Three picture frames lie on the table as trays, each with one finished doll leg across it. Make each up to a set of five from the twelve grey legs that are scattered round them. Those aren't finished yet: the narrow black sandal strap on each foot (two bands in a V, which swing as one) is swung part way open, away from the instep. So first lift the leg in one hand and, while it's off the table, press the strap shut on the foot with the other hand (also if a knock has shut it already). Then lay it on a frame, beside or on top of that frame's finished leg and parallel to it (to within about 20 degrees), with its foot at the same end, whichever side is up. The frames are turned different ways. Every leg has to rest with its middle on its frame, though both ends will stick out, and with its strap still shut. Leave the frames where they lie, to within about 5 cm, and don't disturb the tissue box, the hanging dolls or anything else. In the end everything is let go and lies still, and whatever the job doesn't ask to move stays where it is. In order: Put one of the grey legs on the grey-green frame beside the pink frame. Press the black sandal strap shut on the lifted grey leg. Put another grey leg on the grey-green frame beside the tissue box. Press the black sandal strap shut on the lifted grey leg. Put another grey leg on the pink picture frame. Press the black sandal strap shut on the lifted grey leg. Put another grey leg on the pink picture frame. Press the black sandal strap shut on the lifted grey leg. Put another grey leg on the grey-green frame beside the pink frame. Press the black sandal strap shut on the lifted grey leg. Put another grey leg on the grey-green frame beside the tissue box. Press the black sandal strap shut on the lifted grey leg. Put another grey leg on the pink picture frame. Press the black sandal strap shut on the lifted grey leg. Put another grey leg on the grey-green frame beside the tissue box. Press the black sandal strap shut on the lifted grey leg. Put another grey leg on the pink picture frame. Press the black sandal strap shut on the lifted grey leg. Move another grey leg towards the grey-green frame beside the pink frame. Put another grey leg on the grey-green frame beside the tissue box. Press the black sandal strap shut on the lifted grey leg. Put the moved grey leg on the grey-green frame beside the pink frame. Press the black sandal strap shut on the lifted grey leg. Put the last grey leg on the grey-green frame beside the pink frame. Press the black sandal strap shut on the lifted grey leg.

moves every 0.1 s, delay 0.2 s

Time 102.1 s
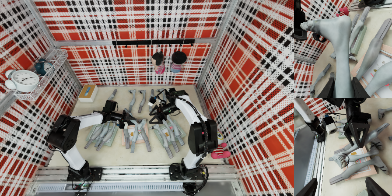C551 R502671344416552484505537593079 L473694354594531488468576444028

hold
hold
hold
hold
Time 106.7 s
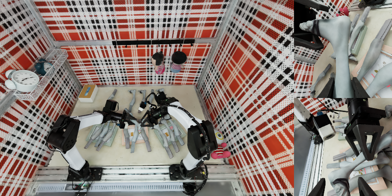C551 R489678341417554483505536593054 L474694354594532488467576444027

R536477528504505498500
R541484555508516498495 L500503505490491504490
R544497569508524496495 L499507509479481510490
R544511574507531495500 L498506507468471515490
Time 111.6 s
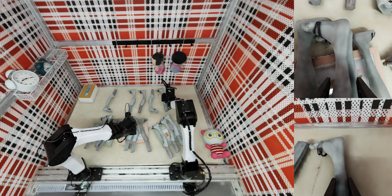C551 R536719433485555582599510511021 L469711343522584549598481489041

R489468482492490503490 L522414522531531494521
R479441481495484506490 L524428530538538496500
R470432460495474512490 L521457532542542501500
R464427442497466517490 L521474533544545504500
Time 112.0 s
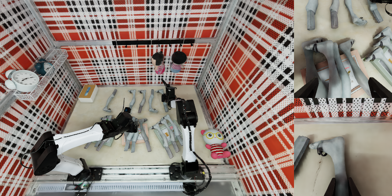C551 R534719428481563575598511515021 L473689347541570559590480461079

R463438424496461521490 L523478533546547504500
R464457411493459522490 L527475535548549503500
R465472412491460522490 L523479538546545503500
R465477413491461522490 L519483540543541502500
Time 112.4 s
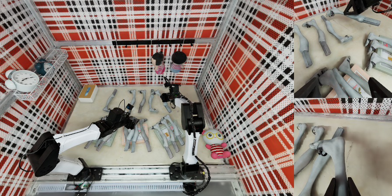C551 R526702410451563561587528542021 L473690359561552560568504427079

R468475427494466521490 L520485538535532501500
R473471439496471519490 L524480538530525498500
R479470457499478516490 L528477526523518497500
R484473468501484513490 L527480516516513496500
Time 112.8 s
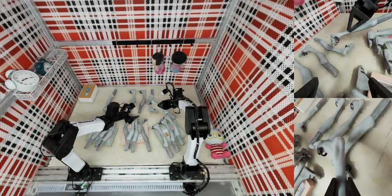C551 R519702389426559533565547560020 L476694374576540551542528414079

R489473481503490511490 L518485507510508497500
R492474489504493509490 L512487504507505497500
R494475493504495508490 L507489503505503498500
R495475495504496507490 L506489503505503498500
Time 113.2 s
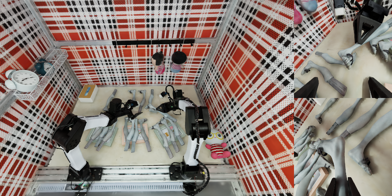C551 R516701382420555523555552565020 L480692378581534548536536414079

R495475497504497507490 L506490503504503498500
R496475498505497507490 L506490502504502498500
R496477499505498506490 L505492502503502498500
R497483500504499505490 L503495501502501498500
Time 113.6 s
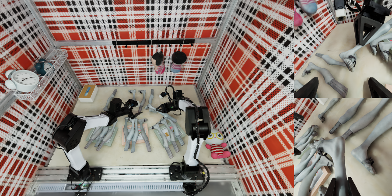C551 R515699381418553522553553566020 L481690379582532548535538414079

R498491500502499503490 L502498500
R499498501
R500502502
R501503502
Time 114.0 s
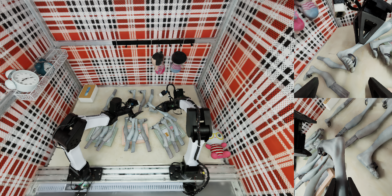C551 R514694380416549522549553569020 L482689379583530547535539415079

R501503502
R501503502
R500503502
R500503501
R500503501
R500503501
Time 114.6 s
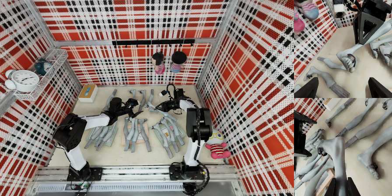C551 R515694381416548523549553569020 L482689379583530547535539415079

R500503500
R500503500 L518507504499499503500
R500503500 L536512509498498505500
R500503500 L540512513498498504500
R500503500 L531510515498497503500
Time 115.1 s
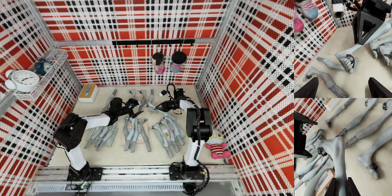C551 R515694381415548523549553569020 L487690379583531546533540414079

R500502500 L512507513498496502500
L503505512498496502500
L496502509499496501500
L493500507499497501500
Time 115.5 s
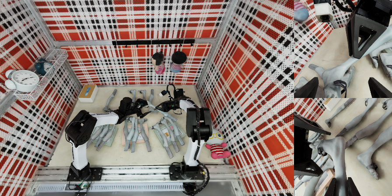C551 R515694381416548523549553569020 L496693381583533545531540414079

L492500507499497501460
L493500506499497501460
L493500506499497501460
R501499502 L497501500498500501479
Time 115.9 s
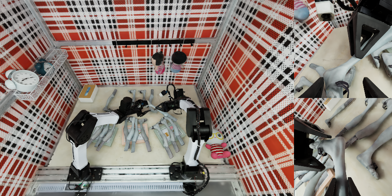C551 R515695380416549522549554569020 L495693383582532548534541415040

L498502500498500501486
L498502499498500501492
L499502498498500501492
L499502498498500501492
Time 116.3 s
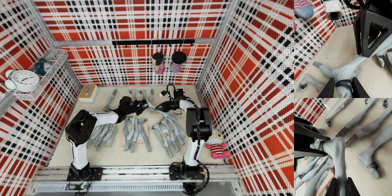C551 R515695380416549522549554568020 L495693384581532548534541415027

L499502498498500501527
L499502499498500501527
L499500499499500500518
L500495501
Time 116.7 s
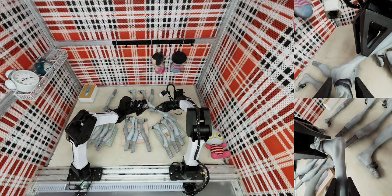C551 R515694381416549523549553569020 L494694383581535547533539414053

R500502498 L501492502503500498500
R500502498 L501492502503500498500
R500501498 L501492502503500498500
R500501498 L501492502503500498500
R500502498 L501493502
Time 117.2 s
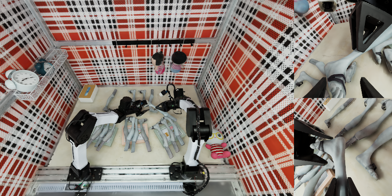C551 R515694381416549523549552569019 L494695383581536547533538414053

R500501498 L501495501
R500501498 L500497500
R500501498
R500501498
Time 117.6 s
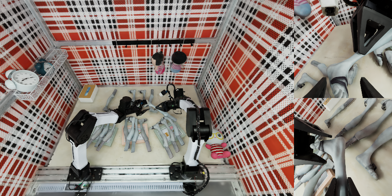C551 R515694381416549523549552569019 L494693383581534547534539414053

R500501498
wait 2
L491499493498500501500
L482498487497500501500
L458499486491491502500
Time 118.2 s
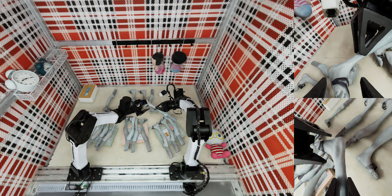C551 R515694381416549523549553569019 L494693383582533547534540415053

L436501491485481503500
R507500500503503498490 L431516515476467503500
R514500501506506496490 L438529537470456504500
R529498493510512493490 L455543552467453504500
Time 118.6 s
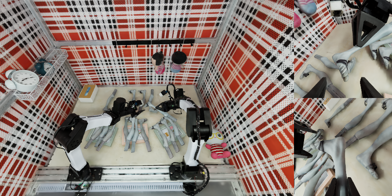C551 R515695381416549523549553569019 L480688379576537554544533416053

R540490488514515492490 L464549558466453505500
R551482479518519490490 L468549555468456505500
R557480476521521489490 L468549548470458506500
R564482476522523488490 L468545539473463506500
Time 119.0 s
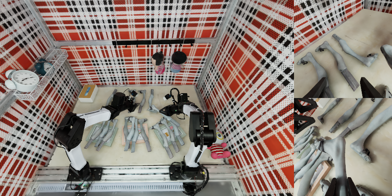C551 R526697373423553536562546564019 L474692395551553568575513435053

R569484480523524488490 L470542534475467506500
R565492484523523487490 L473539528478471506500
R559500484522521486490 L475537525480474506500
R539514487517514489490 L478537522483478505500
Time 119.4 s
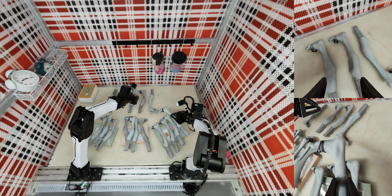C551 R547694362442552563581529551019 L472696408530566569591503459053

R526523493512509491490 L480537521486481505500
R513525500509504493490 L482544521489485505500
R508523505507502495490 L485549522491487504500
R506518507506501496490 L486557517492490505500
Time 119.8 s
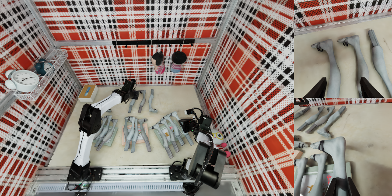C551 R555704355454550573589521541019 L471699417519571567597499474053

R506514508505501496490 L487561513492493505500
R506509507505501496490 L487557508493495506500
R505506506504501497490 L488550508495495505500
R504502505504501497490 L489539507497496504500
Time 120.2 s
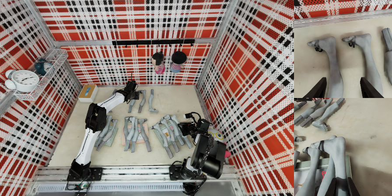C551 R555712355454551573589521541019 L471712421515575564598499479053

R504499505504501497490 L491531508498496504500
R504498504504501497490 L491523507499496504500
R504498504503501498490 L490520506499497504500
R503499503503501498490 L489520503498497504500
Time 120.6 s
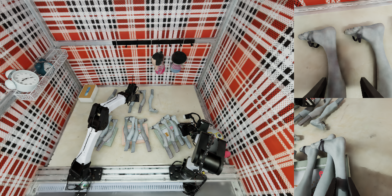C551 R555713355455550574589520541019 L471717423514576563598499480053

R503499503 L489520503498497504500
R502499502 L489520502497497504500
R502500501 L489520502497497504500
L490519501497497504500
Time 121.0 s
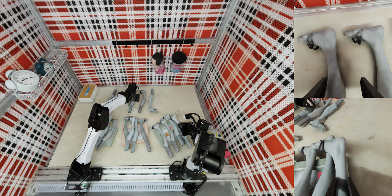C551 R556712356456549575589517541019 L471718423514576564598499480053

L492514499498498503500
L496506498
hold
hold
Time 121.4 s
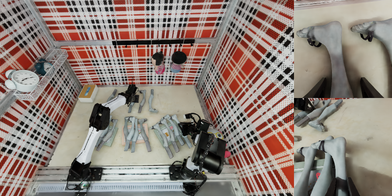C551 R556712356456549576590517541019 L468722424510577563598501482053

hold
hold
hold
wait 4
L501498499
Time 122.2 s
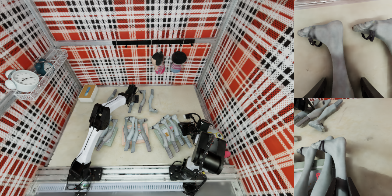C551 R556712356456549576590517541019 L468723424510578562598502483053

L501498499
R499501500499500500515 L501499499500500500460
R499500500499500500515 L501499499500500500460
R499501500499500500512 L501499499500500500473
R499501500 L501498499500500500480
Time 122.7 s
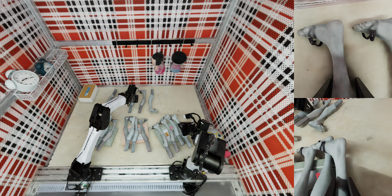C551 R556712356456549576590517541032 L468723424509578562598502483029

L501499499500500500480
L500499500500500500480
hold
hold
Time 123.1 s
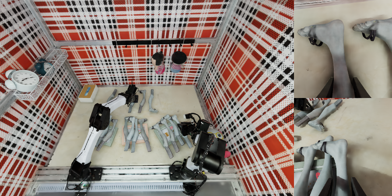C551 R556712356457549575590517541032 L468723424509578562598502483029

L498494493496501502490
L495489486492502504490
R497499492497498502500 L507461493497512503490
R495498484493497504500 L520433504504521501490
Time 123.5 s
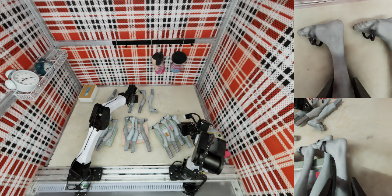C551 R556713356457550575590517540032 L467723422508579561598503483029

R498486480494496504500 L531425503511538501490
R502471481498495502500 L536424500517551502490
R499459485502490500540 L534446484520559505490
R493455487503485499540 L531463478523563505490
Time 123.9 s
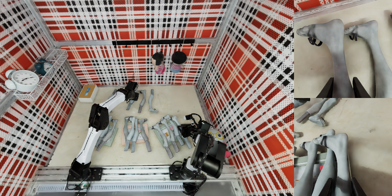C551 R557711351456554572590521539032 L472709421521579557591506458029

R473453490503474498530 L527474473527564505490
R458452490503465497509 L527472473532565502490
R440452489504457496505 L526464469539564499490
R428455486504451497500 L526455466544563495490
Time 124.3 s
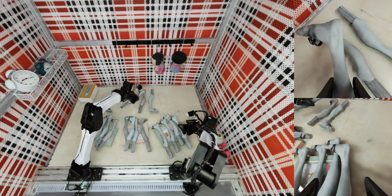C551 R556696351448554566583513555079 L474709410546577544552517416029

R424462483502450497500 L523450460549562492490
R426465482501451498500 L521448458552560490490
R433467485501455498500 L515451452554557488490
R439469487501458497500 L511454447555555486490
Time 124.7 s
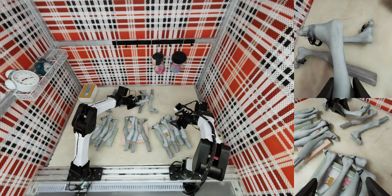C551 R534683352426557535545505589080 L476706396570565530501542409029

R447472493502464497500 L505458444553550485490
R453475498502469497500 L501461443551546483490
R458485499502476497500 L499465449545538483490
R459493497501481498500 L498469455539531484490
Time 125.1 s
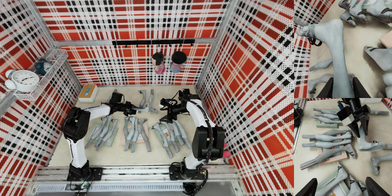C551 R515674355420559505506498600080 L475702379586548515470573439029

R470502490499487498500 L499473468531523486490
R479506487497492499500 L499476478524517488490
R491504490497497499500 L501478490517512491490
R496502494 L501480497512508492490
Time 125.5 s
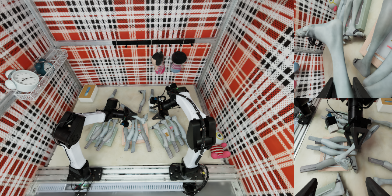C551 R504673354421561493489497599080 L474699367593538505466588467029

R498502495 L502482500509506493490
R499502495 L502483500507505494490
R498502495 L501484500506505494490
R498501495 L501485500506505495490
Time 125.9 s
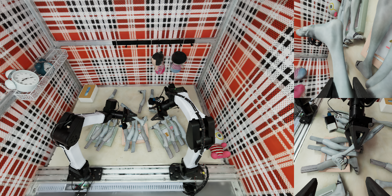C551 R503674354421561492488497599080 L474697366593535504467590473029

R498501496 L501487501505504495490
R499500497 L502489501504502497490
R500500497 L502492502503501498490
R500499498 L501495502
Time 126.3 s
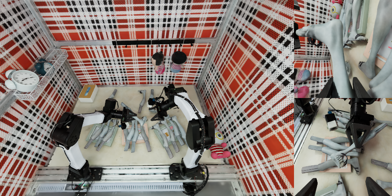C551 R503674353422561491488498599080 L474695366595532502470593477029

R500499498 L501497502
R500499498 L501499502
R500499499 L501499502
R500499499
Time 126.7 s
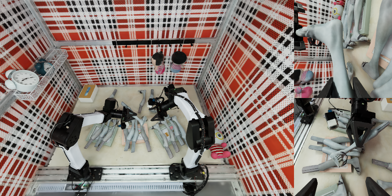C551 R503674353422562491488499599080 L474694366595530502471593479029

hold
hold
hold
hold
